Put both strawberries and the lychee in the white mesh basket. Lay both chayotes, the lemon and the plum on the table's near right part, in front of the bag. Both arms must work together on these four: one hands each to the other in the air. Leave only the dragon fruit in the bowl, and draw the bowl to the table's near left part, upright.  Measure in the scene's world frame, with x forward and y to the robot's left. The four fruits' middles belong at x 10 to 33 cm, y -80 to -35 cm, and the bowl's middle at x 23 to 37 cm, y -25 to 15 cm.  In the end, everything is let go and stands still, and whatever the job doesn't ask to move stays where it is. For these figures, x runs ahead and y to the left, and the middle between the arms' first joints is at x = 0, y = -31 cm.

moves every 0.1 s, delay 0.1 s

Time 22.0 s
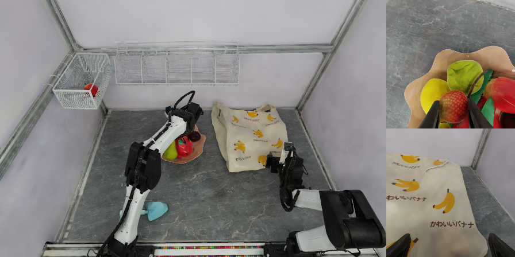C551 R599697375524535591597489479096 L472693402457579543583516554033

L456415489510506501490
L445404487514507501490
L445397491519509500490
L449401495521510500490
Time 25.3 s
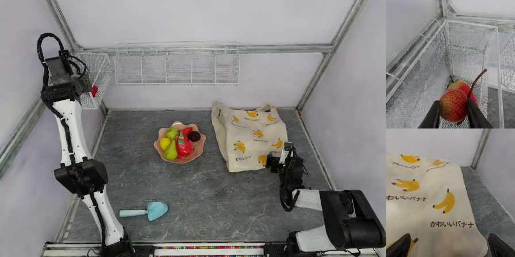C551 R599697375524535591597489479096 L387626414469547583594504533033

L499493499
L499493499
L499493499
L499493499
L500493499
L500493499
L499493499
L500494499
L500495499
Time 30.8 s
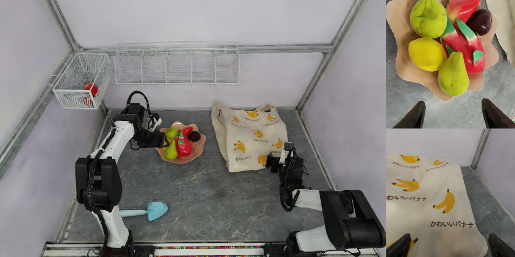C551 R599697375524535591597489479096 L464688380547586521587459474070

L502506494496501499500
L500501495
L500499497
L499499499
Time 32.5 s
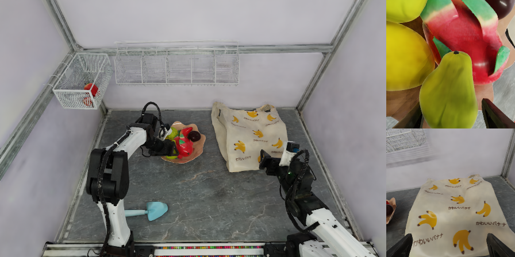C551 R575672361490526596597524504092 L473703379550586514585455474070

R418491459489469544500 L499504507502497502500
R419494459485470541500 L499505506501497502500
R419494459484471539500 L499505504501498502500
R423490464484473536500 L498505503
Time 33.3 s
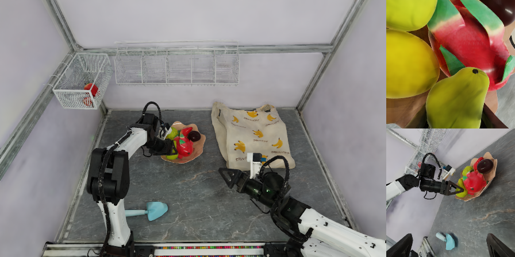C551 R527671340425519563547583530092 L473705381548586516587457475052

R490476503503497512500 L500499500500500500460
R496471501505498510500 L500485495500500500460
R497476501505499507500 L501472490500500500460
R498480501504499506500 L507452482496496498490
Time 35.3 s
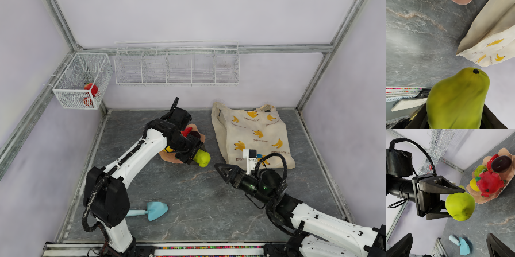C551 R523665341421509561535588532092 L507673355562579502552457574051

R500502500 L500490497
L499496499
hold
hold
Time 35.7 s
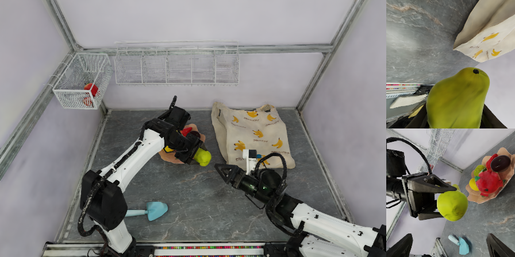C551 R523666341421510561536588532092 L508670354564576502551455573051

hold
hold
hold
hold
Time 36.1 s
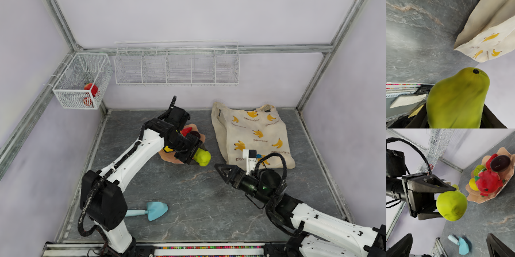C551 R523666341421510561536588532092 L507670354564577502551456574051

hold
hold
R492505506502497504500 L500499502
R483508512505495507500
R474506518505495508500
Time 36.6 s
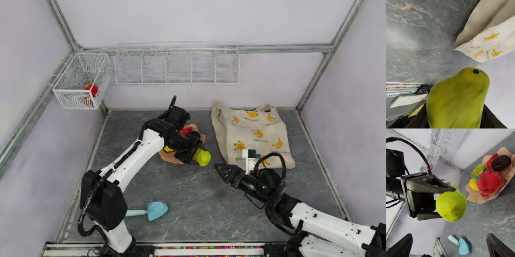C551 R522667343421509560535588532092 L507670354564577502551455574051

R469498519506495509500
R468479518508497510500
R466466521510499512500
R472470515508499510500
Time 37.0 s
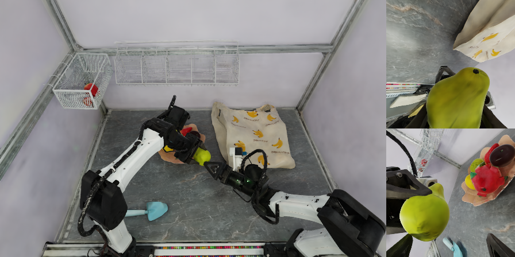C551 R512675350418510557534588533092 L507670354564577503550455574051

R481480512505500507500 L502502499
R492487507502501505500 L502502499
R496490503501502504500 L501502499
R498491501501502504500
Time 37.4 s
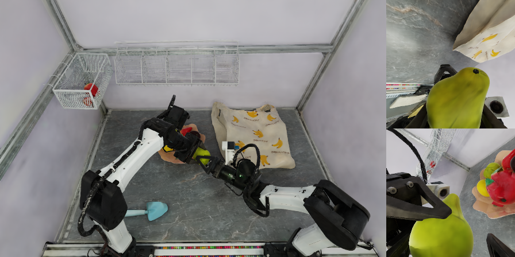C551 R506671353417504556529588537092 L507670354564577503550455574051

R499492501501501503500
R499492501501501503500
R499492502501501503500
R499493501501501503460
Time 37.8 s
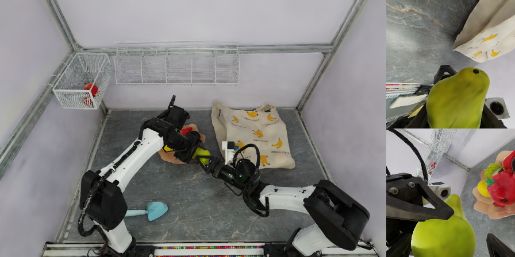C551 R506670353417503556529588537092 L507670354564577503550455574051

R499495501501501502460
R500498500500500501460
R500499500500500501460
R500499500500500500460
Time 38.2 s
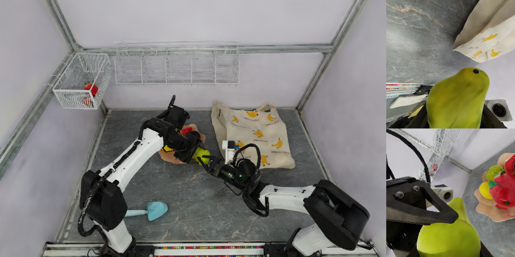C551 R506669354418502557528589537051 L507670354564577503550455574051

R500500500500500500460
R500499499500500500460
L500501500500500500530
L500501500500500500530
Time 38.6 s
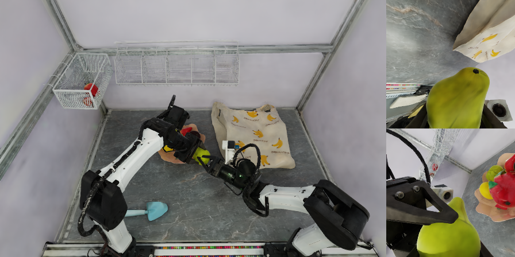C551 R506669354418502557528588537051 L507670354564577503550455574053

R512500492 L489488499500500500526
R524500484 L479476498
R547504476501504494490 L475475505510510509489
R564508473501508488490 L474478513520519518489
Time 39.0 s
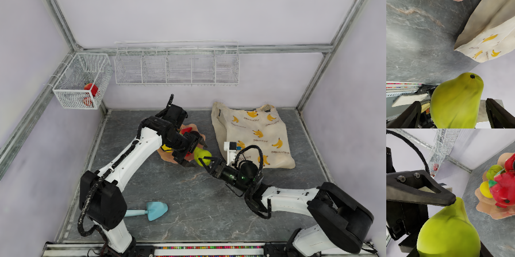C551 R509668351418501557527589538051 L504667355564577503551455573078

R578518481502516474490 L484499518528529528494
R584532490501523462490 L488523521531533536500
R588551496497528452490 L492537522532535541500
R592570498492531446490 L493536526535536542500
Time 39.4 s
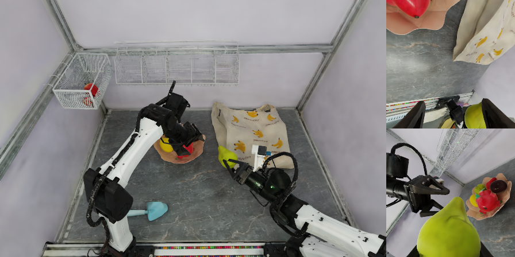C551 R532659345430502571544580542051 L501664361548587511576452543070

R594579498487531444490 L492529535538537542500
R597576496486530444490 L492524542540537542500
R598568494484526448490 L494528547537537545500
R597561491482523451490 L495532549534536548500
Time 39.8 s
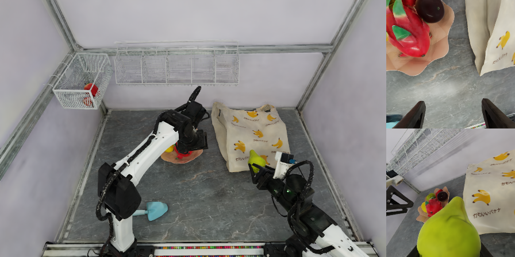C551 R560669346464526589583552518051 L502673367522593528597478496070

R594554488478517456490 L497533553532535551500
R587548485476512461490 L496531553530534553500
R581543484474507466490 L497528555529532553500
R574541485473503469490 L497525556528531554500
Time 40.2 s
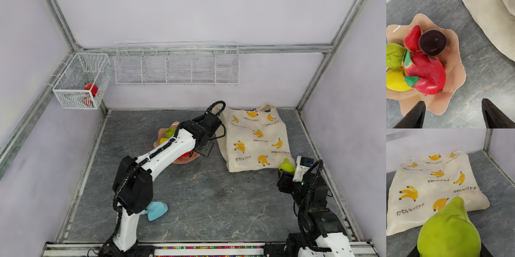C551 R594682345508549587598514483051 L503686379496587549587527459070

R570540488472501472490 L494519551523524544500
R568536490474500474490 L491513545519516535500
R549538495482497479490 L492501533515508522500
R533540500490495484490 L494493522512503512500
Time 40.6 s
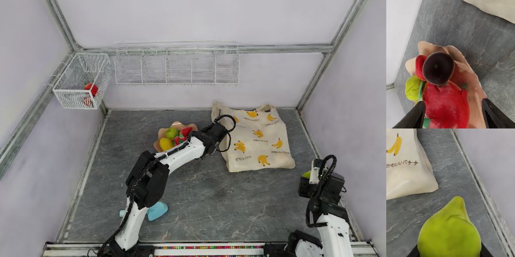C551 R619696340533567566594482472051 L504696390480573565555564446070

R514540501495494490490 L495491514509500507500
R505539499498496494490 L494494509507498504500
R502527499500497496490 L493495507505497504500
R501519499501498498490 L493497505505497503500
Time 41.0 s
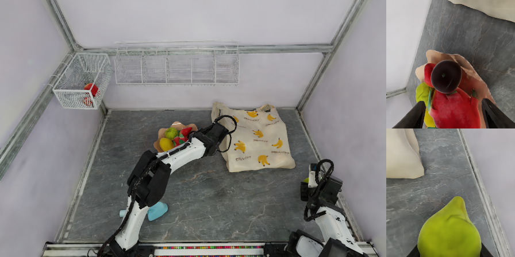C551 R625709341536569562593472478051 L504695393479568570549569447070

R500511498 L494497505504497502500
R499509496 L496499503502498501500
R496511494 L497499502
R495513491497500502490 L498500501
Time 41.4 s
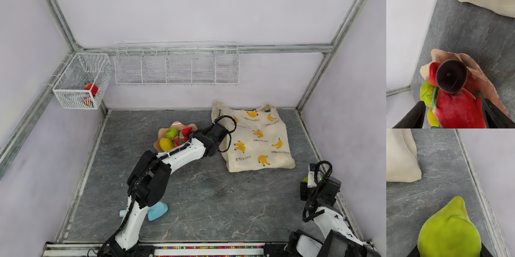C551 R626709343538565565592469477050 L503694394476565572548572450070

R495515490496500503490
R494516489496500503490
R495513491496500503490
R497509494497500502490
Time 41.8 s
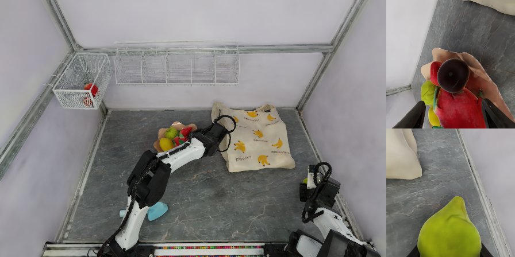C551 R625711342538566565593469478050 L502694394476565572548573451070

R498504497
R498504497
R498504498
R499503498
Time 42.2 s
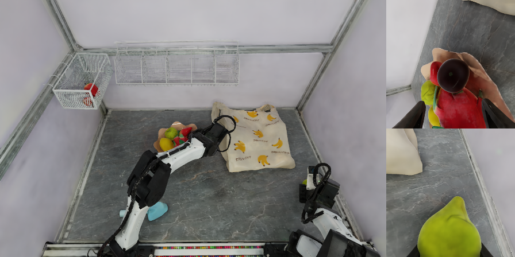C551 R625712341537567564593470478050 L502694394476565572548573451070

hold
hold
hold
hold
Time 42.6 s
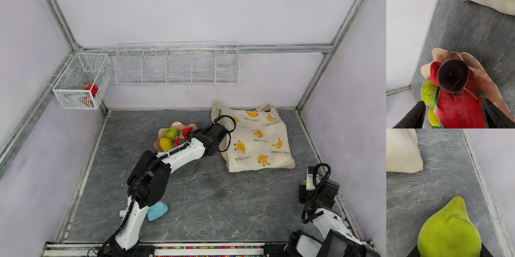C551 R625712341537568563593470478050 L502694394475565572548573451070

hold
R500499500500500500525 L498508508498506507500
R500499500501500500525 L494515517495512514500
R500498500501500500522 L491524528495513515500
R500498501 L491528535497512512500
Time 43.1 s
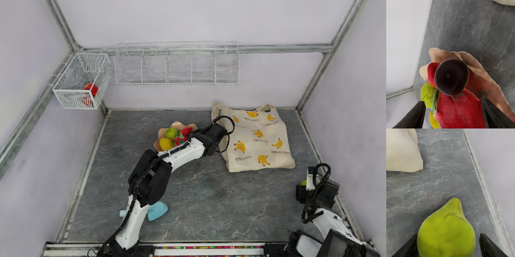C551 R625713340537569563593470478074 L500698397474566571540574446070

R498484498 L495520532500509506500
R496470494 L501511527502507502500
R491452492502499501500 L506500517503506500500
R487440491502498502500 L508496511502504499500
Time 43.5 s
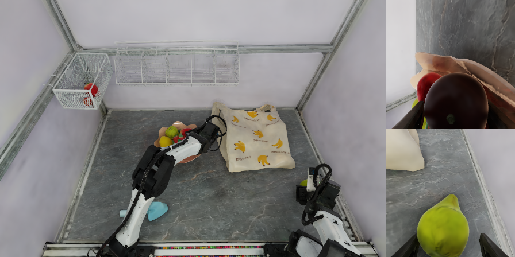C551 R624708339537568564593470478074 L496706405472566570531575442070

R466446490505494512517 L508497505501504499500
R446458488507491522517 L507498504501503499500
R425471490511486533509 L506498503
R414473494515483539500 L506497503
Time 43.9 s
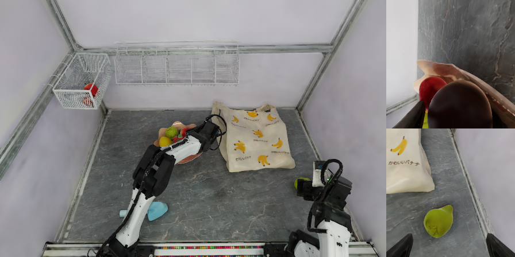C551 R616689337529561574596479480091 L497706406474566570530575441070

R410473496516483543500 L505497503
R409469498516483544500 L505497502
R411468499513484545500 L504498502501501499460
R414470499509485545500 L503499501501501499460
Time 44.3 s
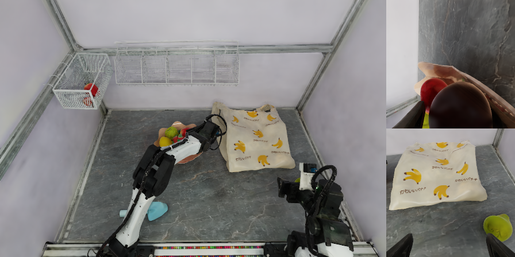C551 R587681336488551585599517504091 L497706407475566571530575441061

R419471501504487544500 L501499501501500500460
R424467505503490544500 L500499500501500500460
R425463509500491544500 L499484499500500500460
R424461511498489544500 L499469499500499500460
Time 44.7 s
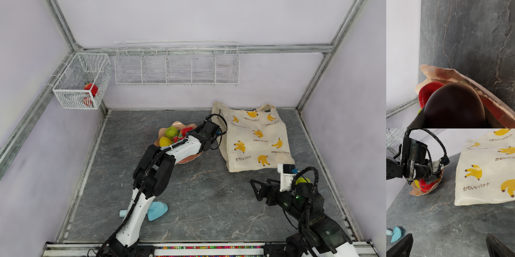C551 R558677333449539577580553526091 L498706407476565572530575442049

R425458513499488544500 L500452491497494491490
R425453513500487544500 L501439482493488482490
R439453515503489538500 L500442468488480469490
R454452517505491532500 L499447456484474459490
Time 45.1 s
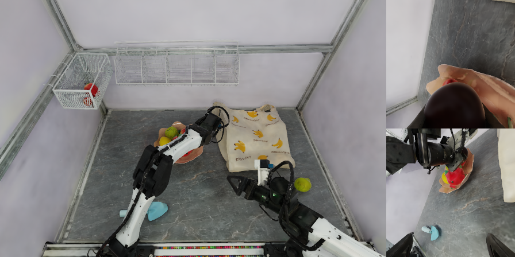C551 R535678336429530564556579526091 L501695408479569569540571442049

R474453512508495525500 L498455445480471453490
R486451506510496520500 L498458441478468451490
R493456503510498514500 L498459442476465450490
R496466502508499510500 L500460443475463451490
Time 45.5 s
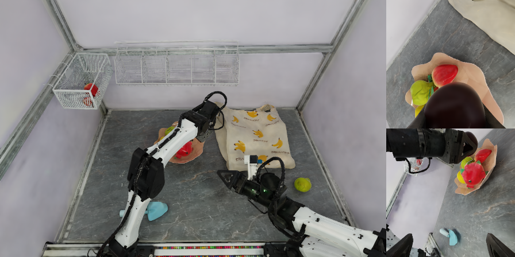C551 R526674340422518560541587527091 L503684397496584554578536449049

R497472502507499508500 L503464441472462453490
R497474501506499507500 L505467440469462455490
R497477501506500505500 L506473438466461457490
R498482501504500504500 L505479437462461460490
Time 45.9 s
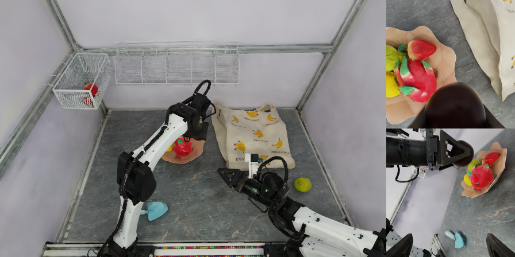C551 R526670340421512560536588530091 L504675385520591536597487480049

R499488501503500502500 L505486436458461463490
R500496501 L507489437456462465490
L508490438455463466490
R500502500 L509487440455464466490
